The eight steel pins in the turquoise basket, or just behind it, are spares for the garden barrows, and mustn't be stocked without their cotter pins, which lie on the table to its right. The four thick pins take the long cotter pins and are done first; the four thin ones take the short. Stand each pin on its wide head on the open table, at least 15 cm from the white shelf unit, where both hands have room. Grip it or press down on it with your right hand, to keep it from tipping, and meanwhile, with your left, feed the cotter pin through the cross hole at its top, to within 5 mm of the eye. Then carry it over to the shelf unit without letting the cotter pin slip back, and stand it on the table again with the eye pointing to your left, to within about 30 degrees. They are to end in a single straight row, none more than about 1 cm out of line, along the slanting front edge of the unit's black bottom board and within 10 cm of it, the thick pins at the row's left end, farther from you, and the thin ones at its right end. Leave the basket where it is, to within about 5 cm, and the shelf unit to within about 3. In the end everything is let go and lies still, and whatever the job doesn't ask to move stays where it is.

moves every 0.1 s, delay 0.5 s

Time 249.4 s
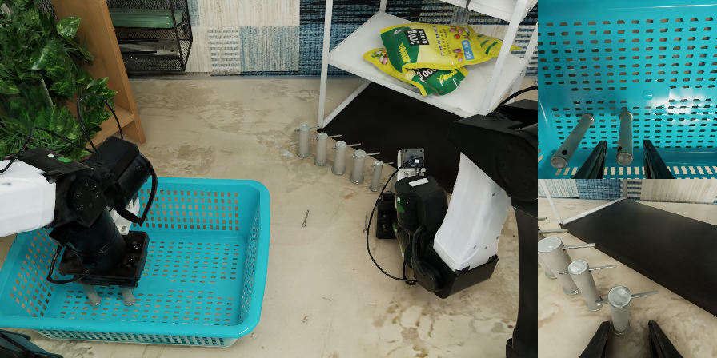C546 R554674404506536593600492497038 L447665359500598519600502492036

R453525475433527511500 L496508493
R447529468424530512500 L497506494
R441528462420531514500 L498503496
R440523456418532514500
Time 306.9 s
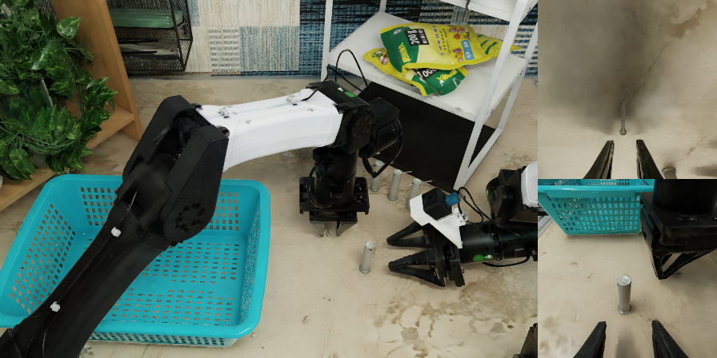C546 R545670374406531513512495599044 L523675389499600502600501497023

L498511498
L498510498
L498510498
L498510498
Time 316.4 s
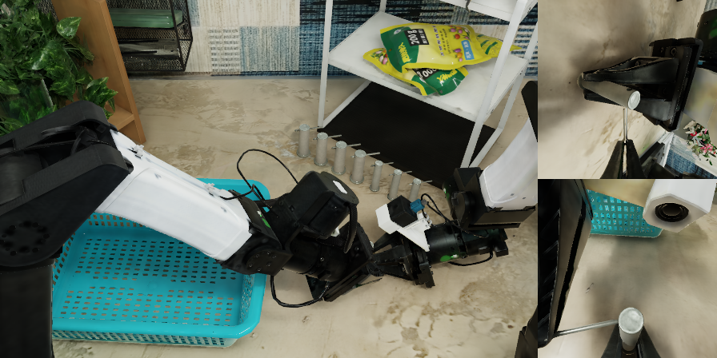C546 R533675374405530499498495600013 L537663362571567522566426513005

L501498503
L501498503
L501498502
L501498502
R501502499 L501498502
L501498502
R500502499 L501499502
R501502499 L500499502
R501502499
R501502498
R501502498
R501502498
R501502498 L499501500500501501496
R501502498 L498501501500503501496
R501502498 L497501506500503501496
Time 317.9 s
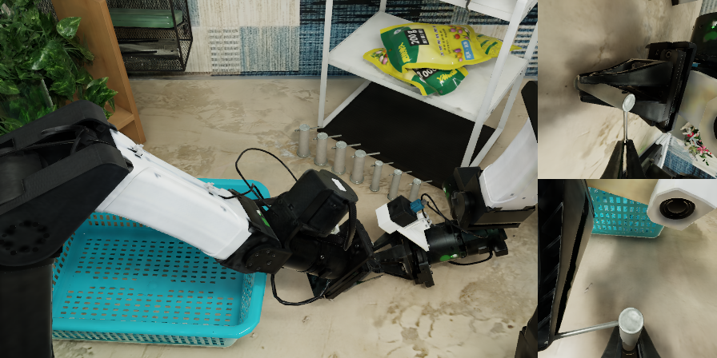C546 R533675374405530499498494600013 L537663363572566523565425513005

R501502498 L496501511
R501502498 L496501513
R501502498 L496501513
R502502498 L497501513
R502502498 L497502514
R502502498497501499490 L498502514
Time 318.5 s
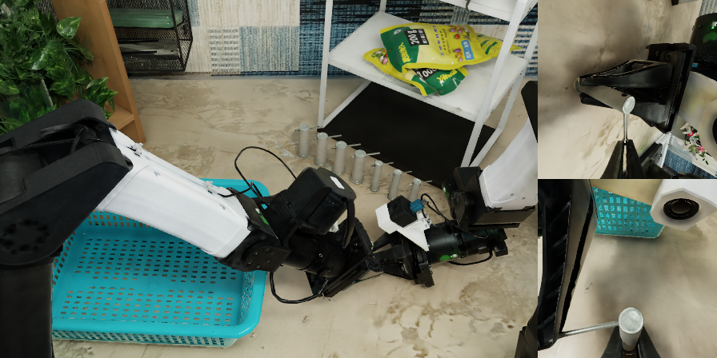C546 R533675374405530499497494600013 L537662364572566521565425513005

R502502498497501499490 L498501514
R502502498497501499490 L499502511
R503502498497501499490 L500502507
R503502498497501499490 L501502504
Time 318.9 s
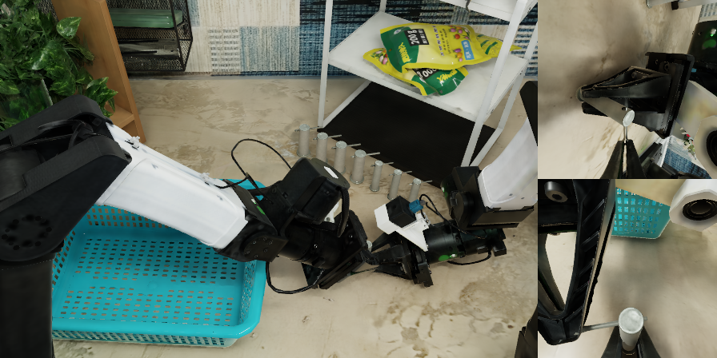C546 R533675374405530499497493600013 L536662367572566520565425513005

R502502498497501499490 L501502503
R502502497497501499490 L501502503
R502502497497501499490 L502502502
R502502498497501499490 L502502501
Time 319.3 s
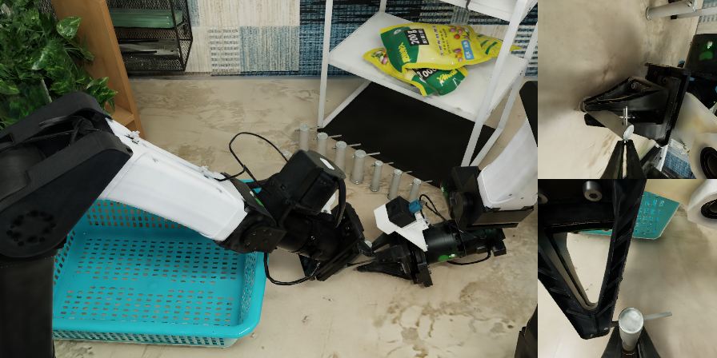C546 R533675374405530499497493600013 L535662369572566521565425513005

R502502497497501499490 L502502501
R502502497 L501502501
R501502497
R501502497
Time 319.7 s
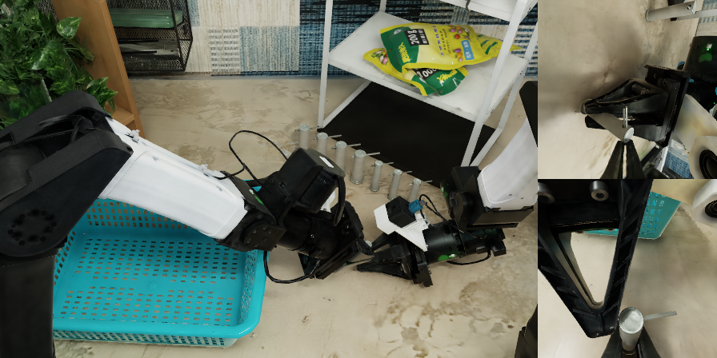C546 R533675374405530499497493600013 L535662370572567521566426512005

R501502497
R501502497 L500501500500500500524
R501502497 L500501499500500500524
R501502497 L500501497499500500518
